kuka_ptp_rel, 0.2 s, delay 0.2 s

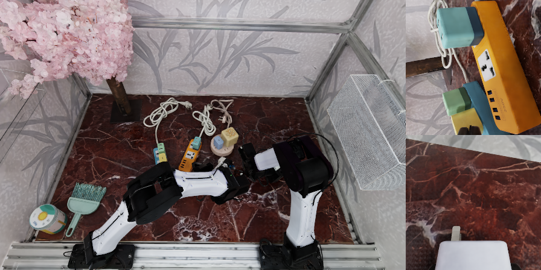R joints 18 118 50 -16 65 85, 337 -353 16, 32 -85 -42, -94 -35 -1, 50. L joints -65 132 93 -65 -66 -15, 302 11 85, 79 46 -40, -34 -20 -92, 0. Camera -94 1 854, 57 -2 -82, 0 -100 2

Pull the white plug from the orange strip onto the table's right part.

R: PTP_REL {A1 0.08, A2 0.23, A3 0.12, A4 -0.31, A5 0.31, A6 0.31}
R: GRIP(37.1)
